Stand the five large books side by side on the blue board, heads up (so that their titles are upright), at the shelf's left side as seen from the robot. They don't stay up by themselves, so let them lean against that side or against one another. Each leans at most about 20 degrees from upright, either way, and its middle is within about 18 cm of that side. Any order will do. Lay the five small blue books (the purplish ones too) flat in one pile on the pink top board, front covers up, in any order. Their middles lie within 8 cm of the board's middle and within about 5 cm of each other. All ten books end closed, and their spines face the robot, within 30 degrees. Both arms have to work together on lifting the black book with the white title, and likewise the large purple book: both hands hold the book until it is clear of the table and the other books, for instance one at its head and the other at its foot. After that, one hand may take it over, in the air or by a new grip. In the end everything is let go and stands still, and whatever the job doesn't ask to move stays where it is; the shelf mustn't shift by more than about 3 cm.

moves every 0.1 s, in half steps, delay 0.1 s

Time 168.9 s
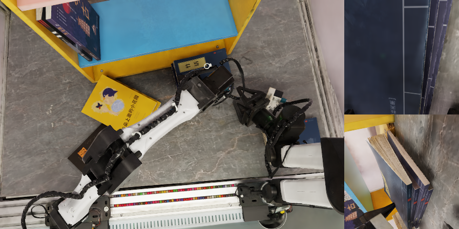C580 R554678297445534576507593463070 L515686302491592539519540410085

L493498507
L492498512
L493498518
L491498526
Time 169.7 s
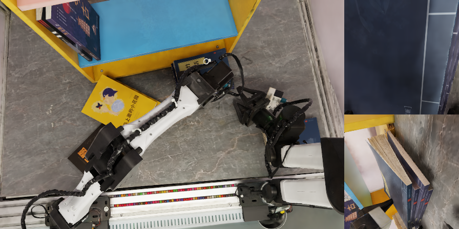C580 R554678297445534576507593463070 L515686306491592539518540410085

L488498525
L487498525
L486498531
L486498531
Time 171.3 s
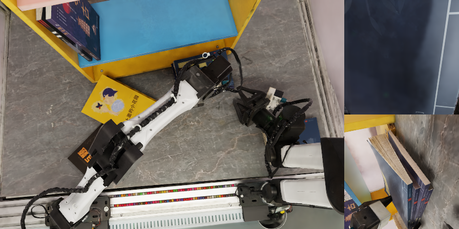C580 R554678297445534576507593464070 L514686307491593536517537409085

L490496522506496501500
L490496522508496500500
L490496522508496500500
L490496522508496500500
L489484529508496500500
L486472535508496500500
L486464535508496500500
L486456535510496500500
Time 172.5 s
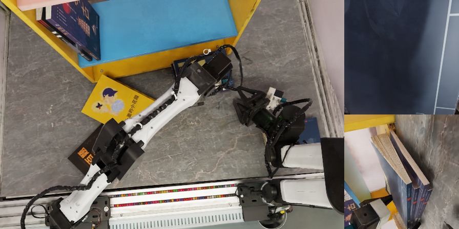C580 R554678297445534576507593464070 L515686308491594532516533407086

L486428535516496499500
L486430535516496499500
L488432533516496499500
L488436533516496499500
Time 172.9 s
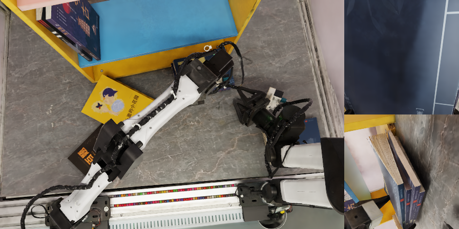C580 R554678297445534576507593464070 L514683308490594532516533407086

L488442533518496497500
L490448533518496497500
L490452533518496497500
L490452533518496497500
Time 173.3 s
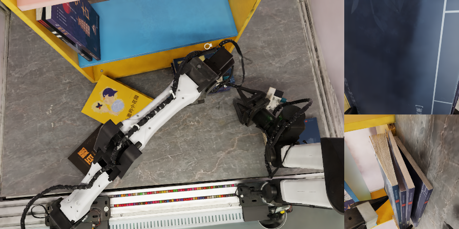C580 R554678297445534576507593464070 L514681308490594532516533407086

L490452533518496497500
L490452533518496497500
L490452531516496497500
L490452531516496497500
L492454530516496497500
L492452530516496497500
L492452530516496497500
L492452530516496497500
L492452530516496497500
L492452530516496497500
L492452530516496497500
L492452530516496497500
L500500500500500500500
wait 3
L500504500
L500508500
L500510498
L501508496
L502504491
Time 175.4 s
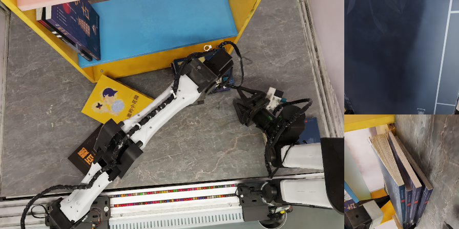C580 R554678297445534576507593464070 L514684308490594531516532407086

L504496487
L504490487
L506488480
L508488476
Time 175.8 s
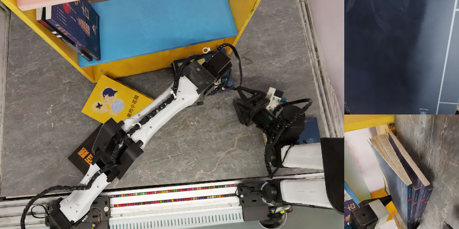C580 R554678297445534576507593464070 L514685308490594532516533407086

L508488470
L510488467
L510490467
L510490467
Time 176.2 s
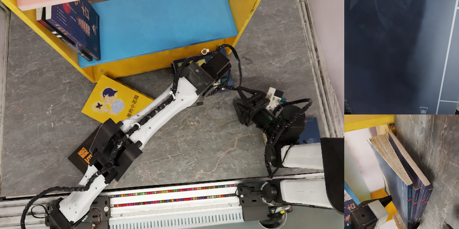C580 R554678297445534576507593464070 L514685308491594533517534408086

L510490467
L510490467
L510490467
L510490467
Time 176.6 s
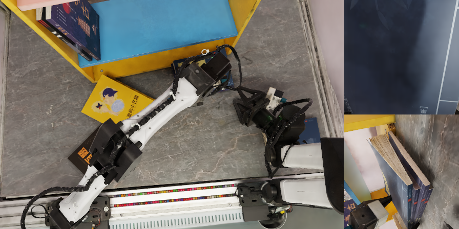C580 R554678297445534576507593464070 L514685308490594534518535408086

L508490470
L510492469494502499500
L509494472492504500500
L510496476491504498500
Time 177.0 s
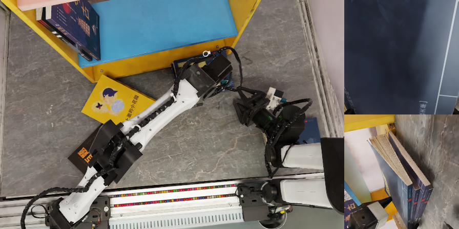C580 R554678297445534576507593464070 L513684307488593535518537409086

L510502480491504498500
L511508486493502497500
L510508490493502495500
L509508494495500497500
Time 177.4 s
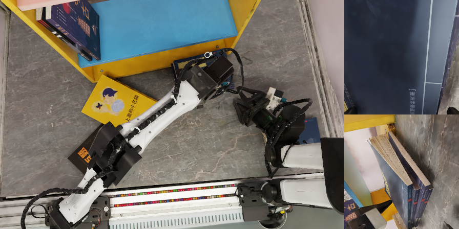C580 R554678297445534576507593464070 L513683305488593534517535408086

L506506499
L504506501
L504506501
L500510502
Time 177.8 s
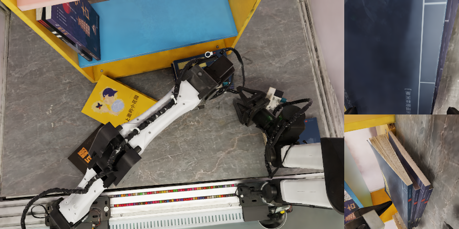C580 R554678297445534576507593464070 L514683304490594532517534407086

L500510500
L500510500
L498512500
L498512500
L498512500
L498512500
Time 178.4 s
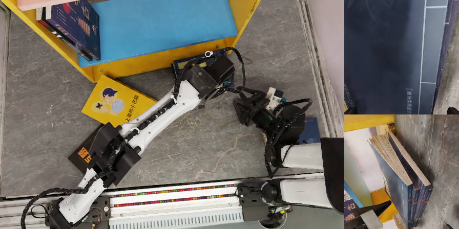C580 R554678297445534576507593464070 L514682304490594533517534408086

L498510500
L498504500
hold
hold
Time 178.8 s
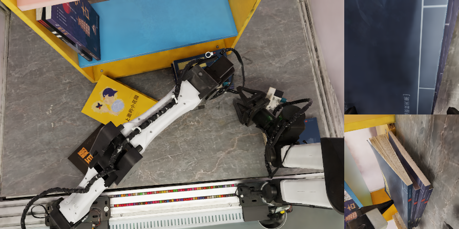C580 R554678297445534576507593464070 L514684304489594532517533407086

hold
L496506499508500498500
L493514497516498497500
L493516497514498499500
L498506502512498498500
L499512504
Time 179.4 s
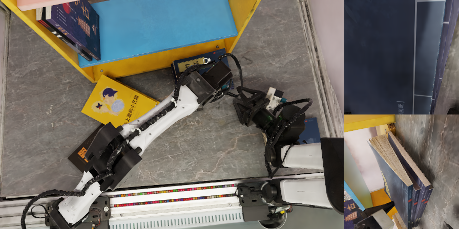C580 R554678297445534576507593464070 L514686304490593536518538409086

L496516503
L494516511
L494516520
L491516528
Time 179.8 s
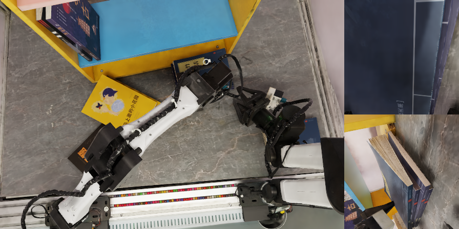C580 R554678297445534576507593464070 L514686304490592537517538409086

L494514532
L492514534
L488514533
L486514531
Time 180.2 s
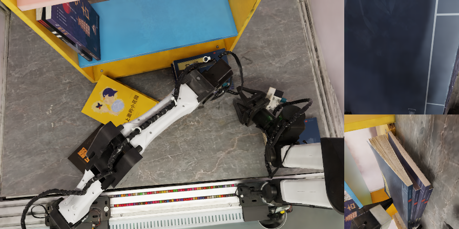C580 R554678297445534576507593464070 L514686307491592538518539410086

L485514529
L483514530
L484514532
L482514532
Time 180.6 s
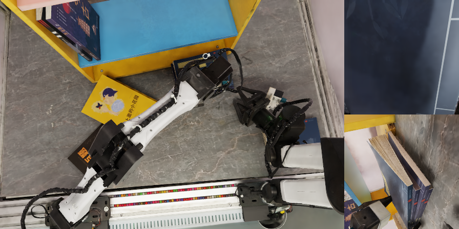C580 R554678297445534576507593464070 L515686307491593537517538409086

L482512532
L482512532
L484512532506498501500
L482512532506496501500
L484512532506496501500
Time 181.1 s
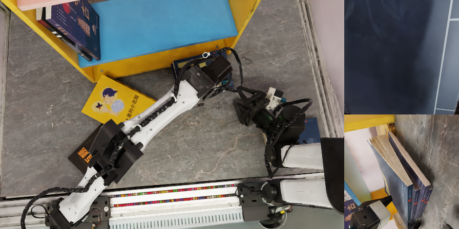C580 R554678297445534576507593464070 L515686307491593536517537408086

L483512530506496501500
L483512530506496501500
L483510530507496503500
L483510530507496503500
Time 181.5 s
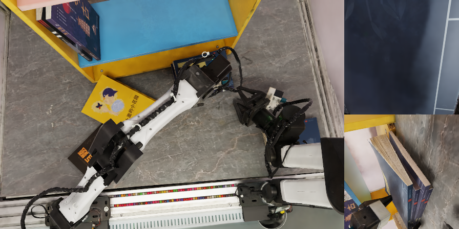C580 R554678297445534576507593464070 L515686307492593535516536408086

L483510530509496502500
L483510530509496502500
L483510530509494502500
L483510530509494502500
L483510530509494502500
L483510530509494502500
R491502508 L483498536509494502500
R482506514 L481486540509494502500
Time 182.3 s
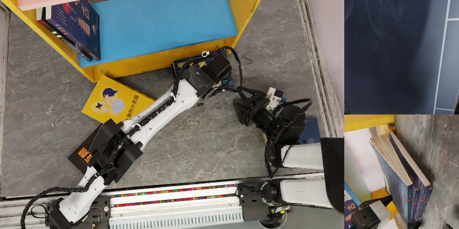C580 R554678297445534576507593464070 L515686308492593535516536408086

R478506521 L480476545509494502500
R479500530 L479464547511496502500
R480494543506506501500 L479456549512496500500
R478494545506506501500 L479450549514496499500
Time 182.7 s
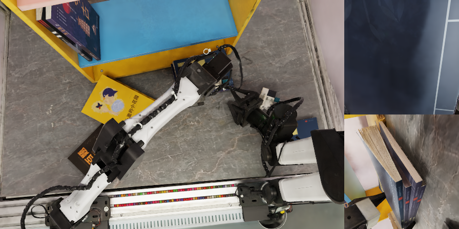C580 R550681297443536573509592461070 L515686308491594532516533407086

R486492542506506501500 L479446549516494499500
R495492536504508501500 L479442549518494500500
R501492528504508501500 L479440549518494500500
R501492526504506501500 L479438549520494500500
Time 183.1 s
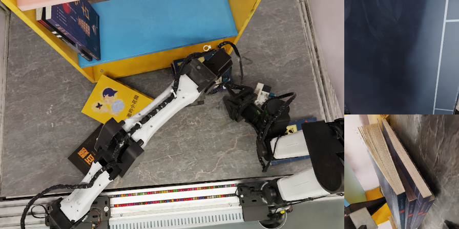C580 R546681301443536574509592463070 L515685308491595530515531406086

R501492524502504502500 L479442549520494500500
R499492525 L479444547520492500500
R497494525 L479444547520492500500
R496500521 L479446547520492500500
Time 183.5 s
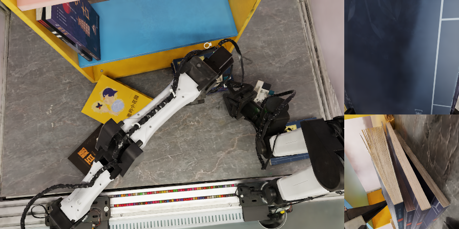C580 R546680303443534575509593464070 L515682308491595530515531406086

R498502523 L479452547520494500500
R499504527 L480456545520494500500
R499502529 L480458543520494500500
R499502527 L480456543520494500500
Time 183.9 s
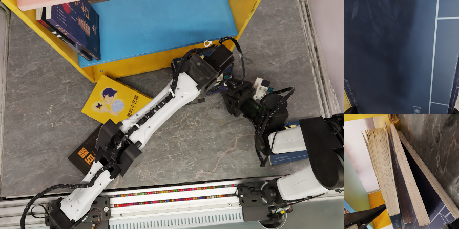C580 R545680306443533575508593465070 L515681308492595530515531406086

R500504522 L481464536518494500500
R500504520 L482468532518494500500
R500502520 L483474528518494500500
R500504520 L483466530520494500500
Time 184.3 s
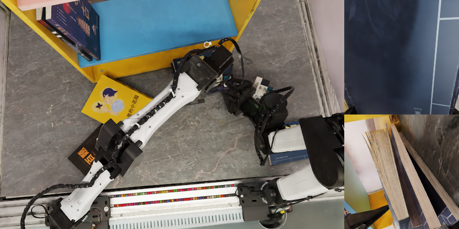C580 R545680306443534575508593464069 L514684308491595529515530406086

R500502522 L485456527522494500500
R498492523 L489448527522494498500
R498492521 L490452522522494500500
R498492521 L490450522520496500500
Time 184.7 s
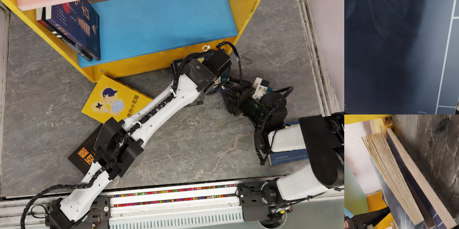C580 R545681306444535575508592462069 L514686308491595529516531406086

R498492521 L488450523520496500500
R498492521 L490450522520496500500
R498492521 L490450522518496500500
R498492521 L488450523518496500500
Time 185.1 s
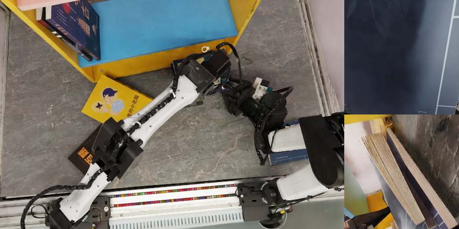C580 R545681306444535575508592462069 L514686308491595530516531406086

R498492521 L490448522518496500500
R498492521 L490450522518496500500
R498492521 L490452522516496501500
R498492521 L492456522516496501500
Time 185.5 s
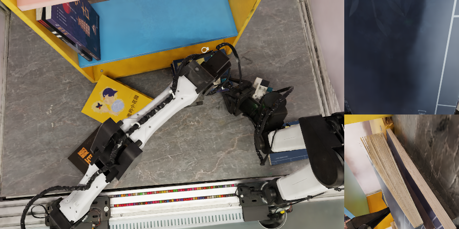C580 R545681306444535575508592462069 L514685308491594532516533407086

R498492521 L492466522515496501500
R498492521 L494480522510496500500
R498492521 L494494520508496500500
R498492521 L494502520506496501500
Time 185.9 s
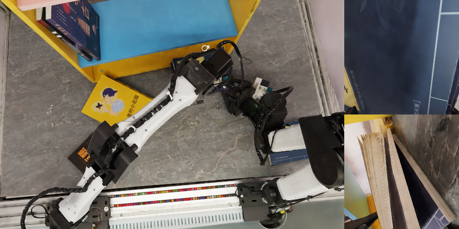C580 R545681306444535575508592462069 L514680308491593535516536408086

R498492521 L496502519506496501500
R498492521 L496502519506496501500
R498492521 L495502517506496501500
R498492521 L495502517506496501500
R498492521 L496502519506496501500
R498492521 L496502519506496501500
R498492521 L495502517506496501500
R498492521 L496502519506496501500
R498492521 L496502519506498501500
R503492506 L496502519506498501500
R508494490 L495502517506498501500
R508488490504502501494 L496502519506498501500
R508482490504502501494 L495502517506498501500
R506480501504502501494 L496502519506498501500
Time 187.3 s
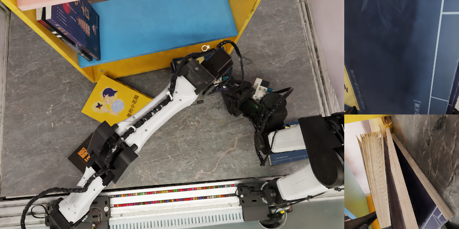C580 R546682305444536575508592462065 L513679308491593535516536408086

R502480512 L496502519506498501500
R500490518 L496502519506498501500
R497494527 L495502517506498501500
R498494523 L498510502506498501500
